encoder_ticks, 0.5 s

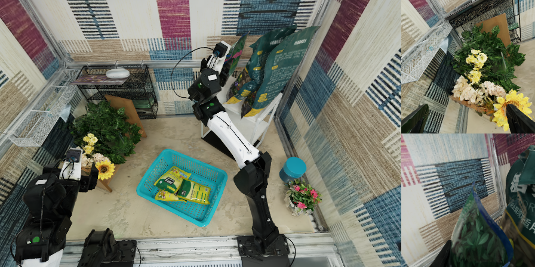R joints 33 122 135 25 68 -19, 510 -168 544, 76 -61 21, -56 -78 -27, 34. L joints 3 27 54 -42 -12 26, 213 351 349, 92 26 -28, 10 -87 -48, 94. Camera -105 -58 893, 62 -1 -78, -3 -100 -1
2418,3435,3582,2337,2818,1832,34,2087,2360,2657,1572,1910,2344,94

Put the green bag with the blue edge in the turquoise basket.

2514,3257,3526,2154,2699,1980,0,2087,2360,2657,1572,1910,2344,94
